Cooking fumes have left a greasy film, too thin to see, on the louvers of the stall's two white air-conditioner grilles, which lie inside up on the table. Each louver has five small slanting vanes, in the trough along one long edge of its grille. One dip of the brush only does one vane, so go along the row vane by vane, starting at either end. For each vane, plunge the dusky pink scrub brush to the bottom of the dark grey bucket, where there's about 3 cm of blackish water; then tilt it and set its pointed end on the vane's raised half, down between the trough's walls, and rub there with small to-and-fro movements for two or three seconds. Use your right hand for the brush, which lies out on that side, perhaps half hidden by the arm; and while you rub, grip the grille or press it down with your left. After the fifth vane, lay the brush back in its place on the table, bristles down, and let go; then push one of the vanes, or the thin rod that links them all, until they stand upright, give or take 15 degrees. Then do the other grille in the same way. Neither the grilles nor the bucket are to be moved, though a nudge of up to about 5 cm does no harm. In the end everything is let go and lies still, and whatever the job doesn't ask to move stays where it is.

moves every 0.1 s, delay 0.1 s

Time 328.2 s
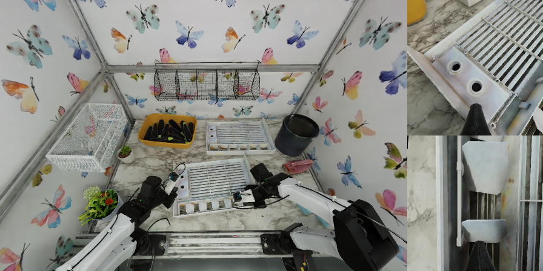C551 R550695302461592493483500599000 L468684315544569557579500438000

R492501504 L496506496497499502500
R487501503 L496506496497500502500
R485500503 L496506496497500502500
R485499503 L496506496497499502500
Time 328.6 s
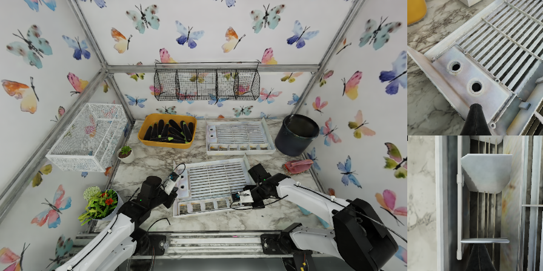C551 R548695302463593494483500599000 L468684315545569557579500438000

R485499502 L496506496497499502500
R487499503500502502500 L496506496497499502500
R487499503500501503500 L496506496497499502500
R487499503500501504500 L496506496497499502500
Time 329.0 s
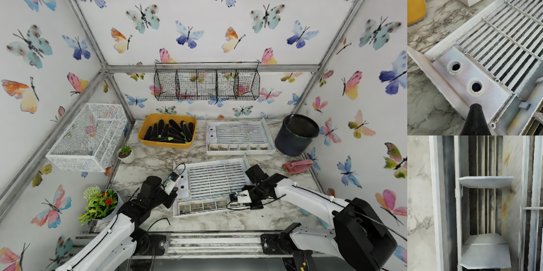C551 R547695301466594495486500599000 L468684315544569557579500438000

R487499503500500505500 L496506496497499502500
R491497504500500505500 L498499500497500502500
R496495504500500505500 L501492504497499502500
R500493505500499505500 L501478504498499502500
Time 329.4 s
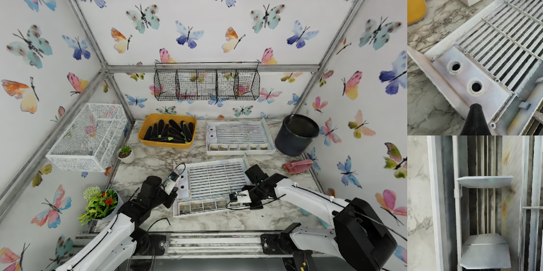C551 R547695301466594495486500599000 L468684315544571555579500438000

R504491505500499505500 L502463505
R505491505500499504500 L502458506
R506482504501499503500 L505452507504500498500
R507472504 L509445510507502495500
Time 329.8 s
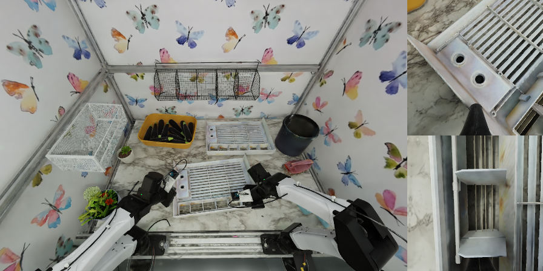C551 R549694302463593494486501599000 L465682313536578550581500441000

R506459506502500503500 L511449511508503493500
R505454505501501503500 L512458511509503492500
R505457501499502502500 L513468510509503492500
R505472496 L514469511510503492500
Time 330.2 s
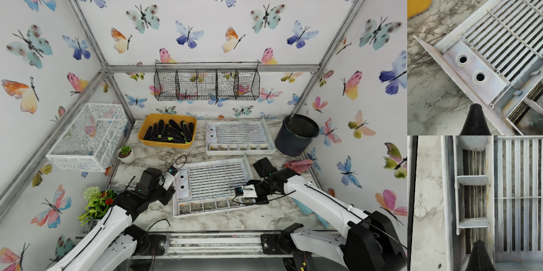C551 R550682305460592498488497599000 L464677313534581548581500441000

R505477497497506504500 L515467513511503491500
R505479499497509507500 L515467514512503491500
R503476503499512509500 L514469514511503491500
R500479504500510508500 L512476511509503493500
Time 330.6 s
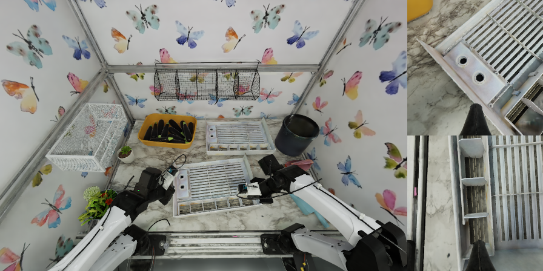C551 R552676304456590498494499600000 L466672314537577551581500441000

R498481505500509507500 L509485508506502495500
R498483505500509507500 L505493504503501497500
R499482507500510507500 L502497502
R499482507500510507500
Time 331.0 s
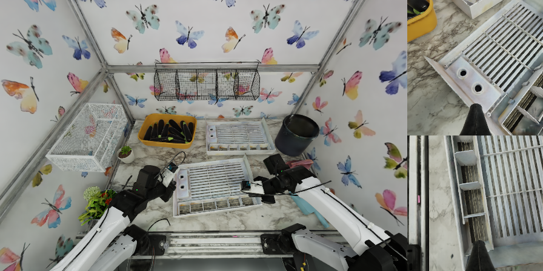C551 R552673304451587502501499600000 L468669316542573554580500439000

R499482507500510507500
R499484507500509507500
R499484507501508506500
R499487506501506505540 L499501500500500501540
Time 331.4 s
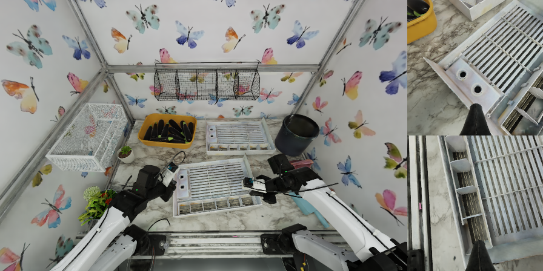C551 R552670305447585505509500600000 L468668316542573555579500439000

R498489505501504503540 L499501500500500501540
R499491505501504503540 L499501500500500501540
R499491505501503502540 L499501500500500501540
R499491505501503502540 L499501500500500501540
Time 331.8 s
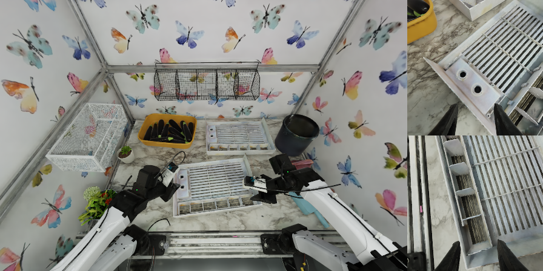C551 R552670305446584506511501599066 L468668316542573555580500439065

R499492505501502502529 L499501500500500501530
R499493505501502502513 L499501500500500501514
R500496503501501501505 L499501500500500501505
R500498501
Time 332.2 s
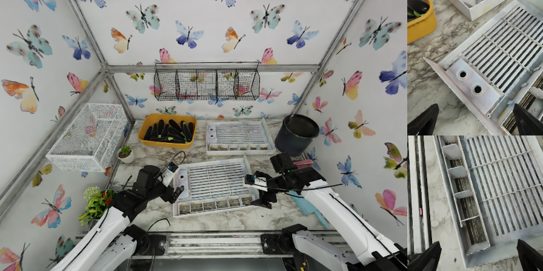C551 R552668306445583507513500599095 L468668316542573555580500439094

hold
hold
hold
hold
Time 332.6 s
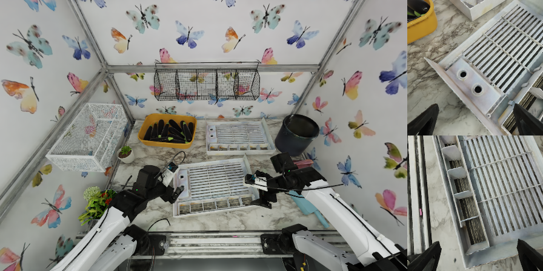C551 R552668306445583507513500599095 L468668316541573555580500440094

hold
hold
hold
hold
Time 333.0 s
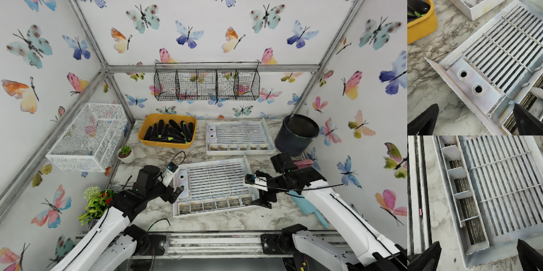C551 R552668306445583507513500599095 L468668316541573555580501439094

hold
hold
hold
hold
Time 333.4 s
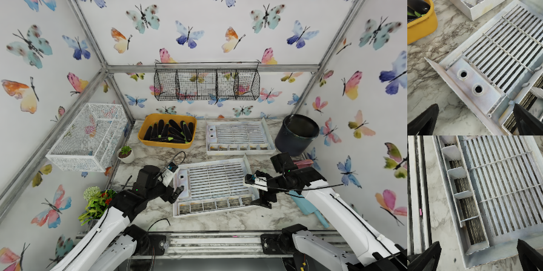C551 R552668306445583507513500599095 L468668316541573555580501439094

done
